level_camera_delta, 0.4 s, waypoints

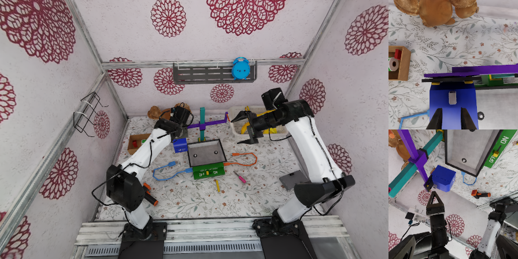R 175 532 432, -70 69 18, 22 44 -87, 90. L -96 645 524, -6 79 61, 99 -2 12, 22. Camera 881, -1 77 64, 100 2 0

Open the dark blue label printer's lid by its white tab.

R500500500500500500501 L500513509500498500499
